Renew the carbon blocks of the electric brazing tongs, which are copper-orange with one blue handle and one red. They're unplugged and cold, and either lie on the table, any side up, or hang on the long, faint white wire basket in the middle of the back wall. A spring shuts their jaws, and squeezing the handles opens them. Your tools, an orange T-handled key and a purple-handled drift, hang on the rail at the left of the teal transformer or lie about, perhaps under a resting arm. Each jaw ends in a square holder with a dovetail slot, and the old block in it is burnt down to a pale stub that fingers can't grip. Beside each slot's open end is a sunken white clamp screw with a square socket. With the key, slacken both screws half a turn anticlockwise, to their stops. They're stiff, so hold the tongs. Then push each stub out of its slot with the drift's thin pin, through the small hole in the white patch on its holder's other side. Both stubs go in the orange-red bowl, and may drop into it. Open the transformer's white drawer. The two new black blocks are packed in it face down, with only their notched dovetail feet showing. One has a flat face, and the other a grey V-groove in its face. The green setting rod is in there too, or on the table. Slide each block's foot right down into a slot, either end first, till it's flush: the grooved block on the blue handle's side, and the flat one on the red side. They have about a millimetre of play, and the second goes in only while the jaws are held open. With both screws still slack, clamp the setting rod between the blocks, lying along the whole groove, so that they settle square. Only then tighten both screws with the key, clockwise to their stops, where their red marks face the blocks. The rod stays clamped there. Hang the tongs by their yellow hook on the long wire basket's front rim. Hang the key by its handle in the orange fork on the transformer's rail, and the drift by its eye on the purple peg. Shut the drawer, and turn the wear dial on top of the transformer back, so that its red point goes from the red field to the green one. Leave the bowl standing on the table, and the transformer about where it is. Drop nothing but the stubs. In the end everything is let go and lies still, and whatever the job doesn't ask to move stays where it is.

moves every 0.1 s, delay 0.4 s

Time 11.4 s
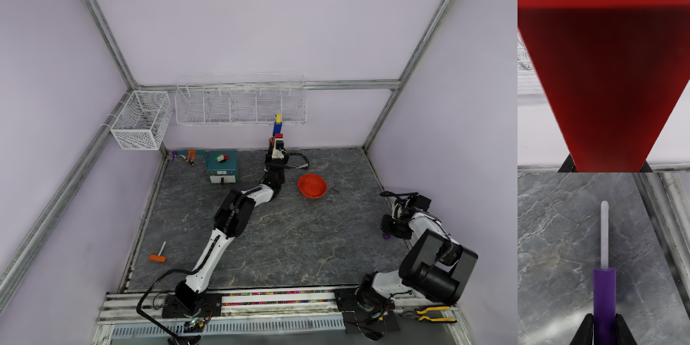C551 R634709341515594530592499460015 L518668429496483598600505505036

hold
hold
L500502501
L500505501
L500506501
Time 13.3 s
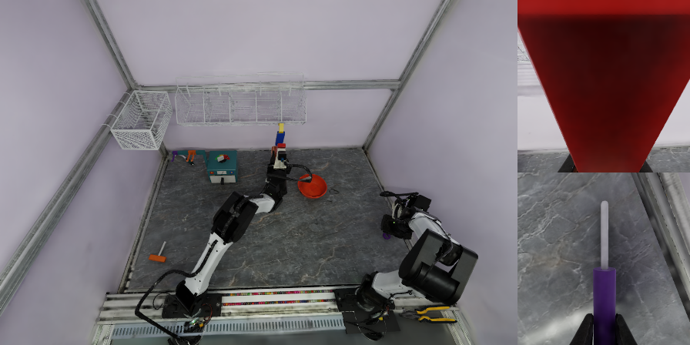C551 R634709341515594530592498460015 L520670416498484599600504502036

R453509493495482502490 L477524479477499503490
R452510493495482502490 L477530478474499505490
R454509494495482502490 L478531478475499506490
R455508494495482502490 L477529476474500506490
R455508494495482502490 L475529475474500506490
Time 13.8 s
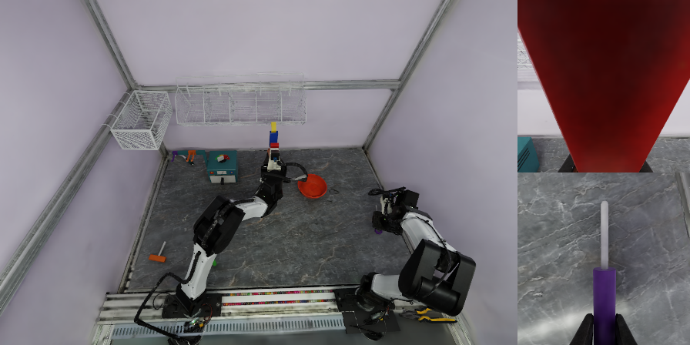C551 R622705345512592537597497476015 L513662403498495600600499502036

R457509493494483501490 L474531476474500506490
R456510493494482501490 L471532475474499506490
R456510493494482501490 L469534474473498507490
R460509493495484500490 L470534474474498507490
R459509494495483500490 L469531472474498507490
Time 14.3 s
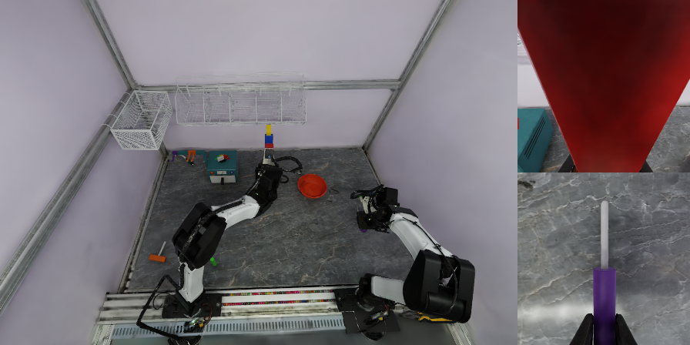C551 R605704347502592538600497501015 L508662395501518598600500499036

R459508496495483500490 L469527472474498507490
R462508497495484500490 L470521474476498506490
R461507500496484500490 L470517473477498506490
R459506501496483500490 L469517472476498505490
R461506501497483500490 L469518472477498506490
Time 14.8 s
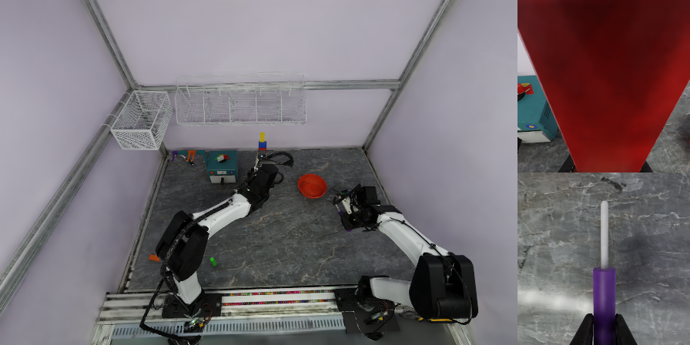C551 R588704347493593537597497525015 L501667387502543590600501497036

R460506502497483499490 L468520470476498506490
R458506502498482499490 L467522468475499507490
R459506503498482500490 L469521469476499507490
R459507503498482500490 L468521467475499507490
R459507503498481500490 L468521465475499507490
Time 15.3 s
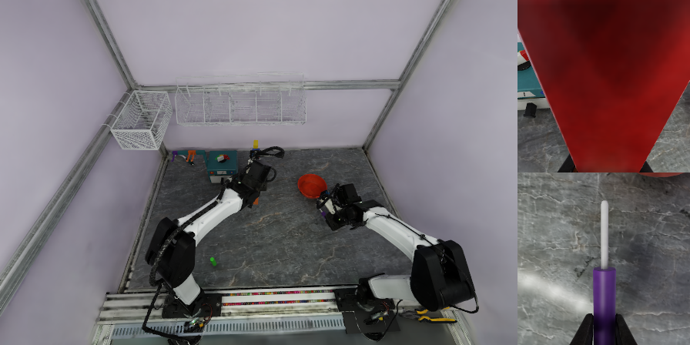C551 R573704348486593533589497545015 L495669380503561579600500496036

R459507502497481500490 L468521465475499507490
R457508502497480500490 L467522464475499508490
R456508501497480500490 L466522462473500508490
R458509499497481500490 L468522463474500508490
R457510498497480500490 L467524461473501508490
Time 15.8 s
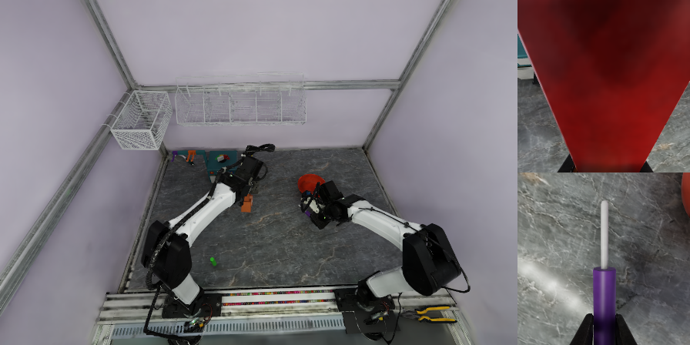C551 R556705350480594529576496565015 L487672372503579561600500495036

R457510498496480500490 L467527458471502509490
R459511498496480500490 L468529458471502509490
R459511497496480499490 L468530457470502509490
R459513494495479498490 L468532455468503509490
R461513493495480498490 L468533456468503509490
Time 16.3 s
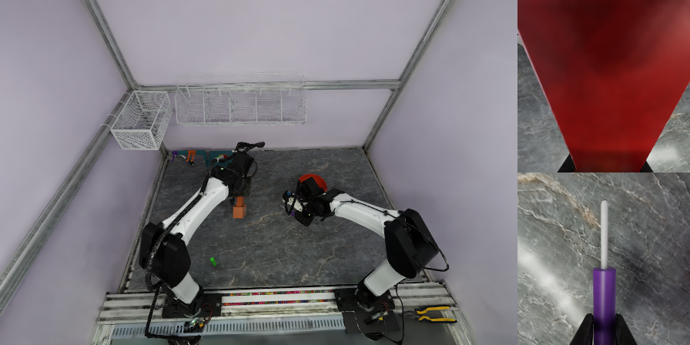C551 R539705352474593524559495581015 L480674365504590544600498496036

R462517492494480498490 L466537452465503509490
R464520492494480498490 L465538448463504509490
R475526491494484498490 L470544452467504509490
R486528488494489498490 L476547456471503508490
R497527486494493498490 L482545459475503508490
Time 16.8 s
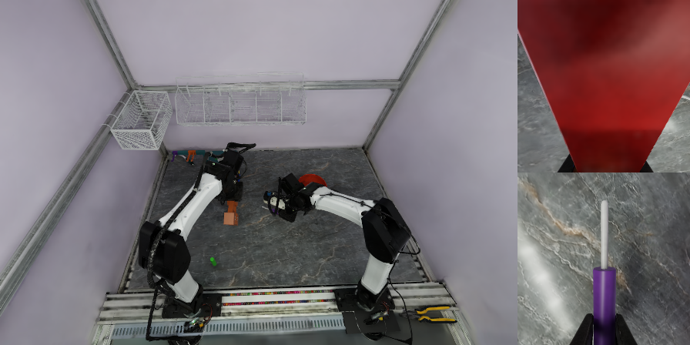C551 R522705355468593519538494592015 L473677358504597525600497495036

R499522489495495499490 L485544462478502507490
R499521489495496499490 L486541467481502507490
R500522487494497498490 L486536469482501507490
R502523486494497498490 L485534469482501507490
R502524486494497497490 L485532468482501507490
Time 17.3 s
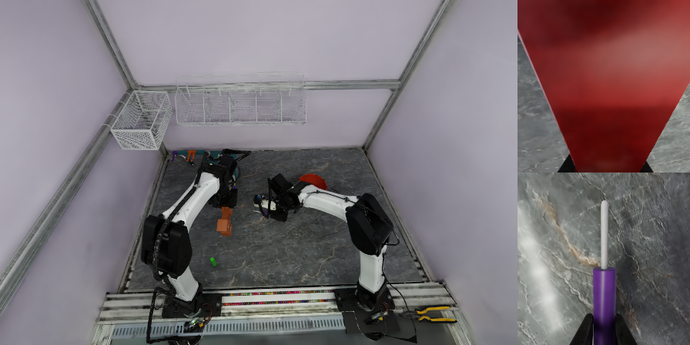C551 R514709356467593514526494596015 L468686353503600509600498494036

R502524486494497497490 L484532467481501508490
R502522487494497498490 L484533466481501508490
R502521487494497498490 L484533466481501508490
R502520486494497498490 L484533465481501508490
R502520486494498498490 L484530464481501508490
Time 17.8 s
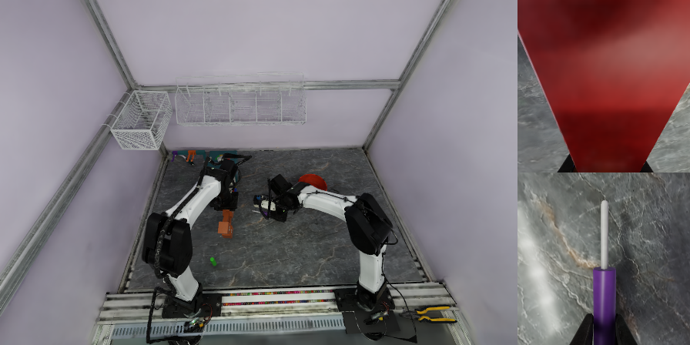C551 R514710356466593515525494597015 L468690353504599510600497493036

R502520486494498498490 L484527465481501508490
R502517488494498498490 L483524464481501508490
R500510492496498499490 L483523464481501508490
R499502496 L483523463480501508490
R500499498 L483524463480501508490
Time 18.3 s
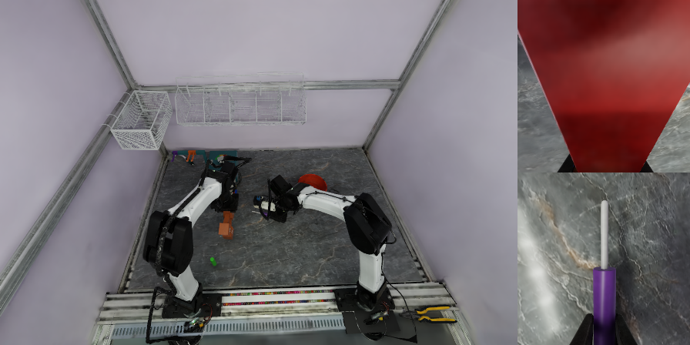C551 R514712355466593513524495597015 L468694353504599510600497493036

R501499498 L484521465481500508490
L486512469485500506490
L488509473487500505490
L489508475488500505490
L492505480490500504490
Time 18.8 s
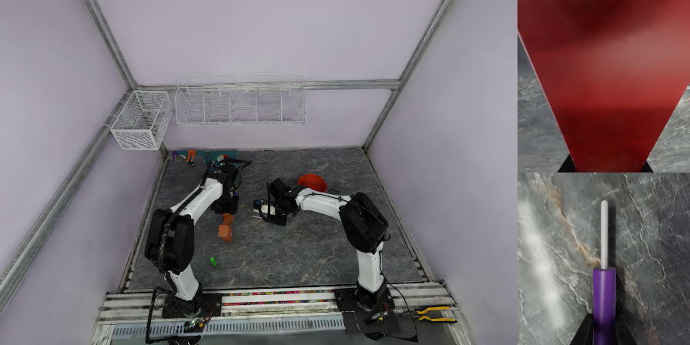C551 R514715353467594509523499597015 L467697352502600506600498492036

L493504482491500504490
L494503484493500503490
L495502488495500503490
L496502490495500502490
L496502490496500502490
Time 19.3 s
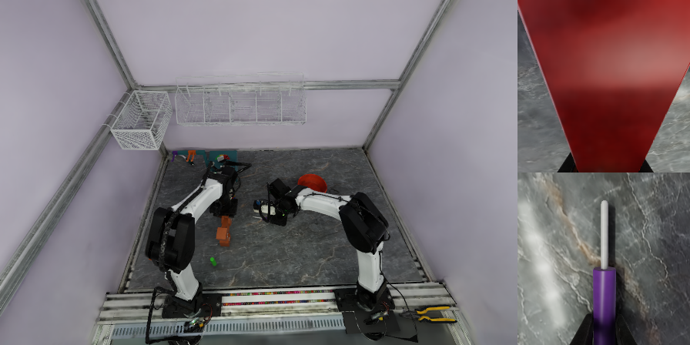C551 R514716353467594509522499597015 L466699348500600500600500492036

L496501490496500502490
L496501490496500502490
L496501490496500502490
L496501491496500502490
L496501491496500502490
L496501491496500502490
L496501491496500502490
L496501491496500502490
L496501491496500502490
L496501491496500502490
R500499501500500500540 L496501491496500502517
R500499501500500500540 L496501491496500502517
R499499501500500500540 L498501494497500501514
R498498502501500500540 L506497514506500498500
R498498503501500500538 L506498514506499497500
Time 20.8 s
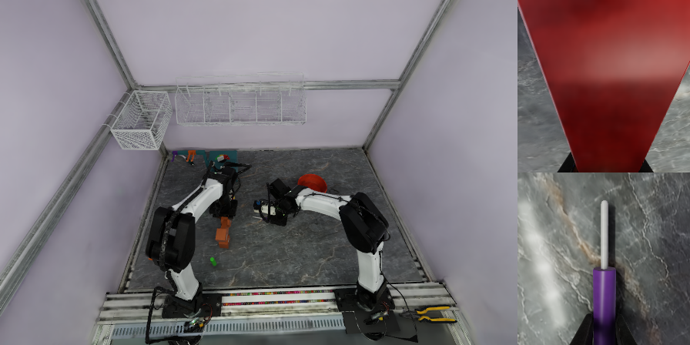C551 R514716352467594508522499597019 L465699347499600497600500492037

R498498503501500501519 L506498514506499497500
R498498503 L506498514506500497500
R498498503 L506499514506500497500
R498498503 L506499514506500497500
R498498503 L506499513506500498500
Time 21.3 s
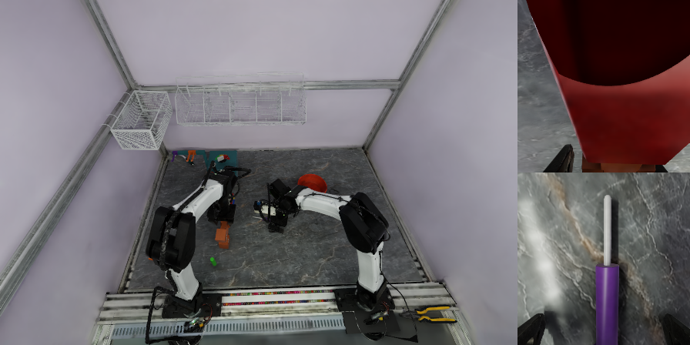C551 R515716352468594508522500597094 L463700341496599488600503492052

R498494503 L505499511507500498500
R498489503 L504498508507500498500
R498477502 L502498504510500498500
R500468500499501501500 L501498501513500498500
R505458495496501503500 L500495500515499499500
R509453490493502505500 L500493503516499499500
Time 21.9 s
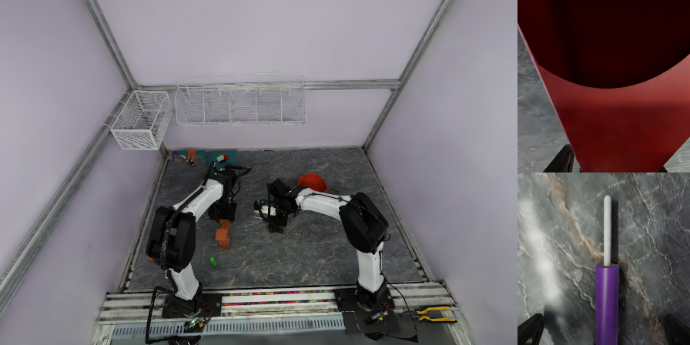C551 R515715352468594508522500597095 L464700345497600494600502492052

R512456486490502506500 L501493506516499499500
R515458484488503507500 L501494506516499499500
R515459484487503508500 L501494506516499499500
R515458482486502508500 L501494506516499499500
R513455481486502509500 L501493507516499499500
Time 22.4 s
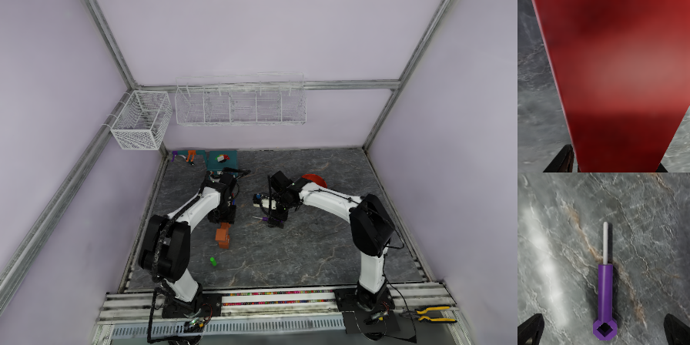C551 R514702352464593508522501597095 L464702344499600506600501492052

R512454480485502510500 L501492508517499499500
R513455479485502510500 L501492509517499498500
R513455479485502509500 L501492508514499499500
R513455478485501509500 L501492508510499499500
R511457478485501509500 L502492507507499499500
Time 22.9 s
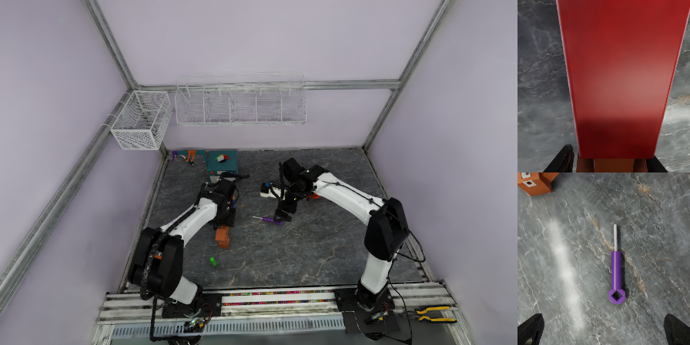C551 R518687350456590500525512596095 L464702345500598519600501492052

R509469480487500507500 L501493505505499500500
R508474482488500506500 L500494503505499500500
R507478483488500506500 L500494503504499500500
R507478486490501506500 L500494502504499500500
R506481488491501505500 L500496501
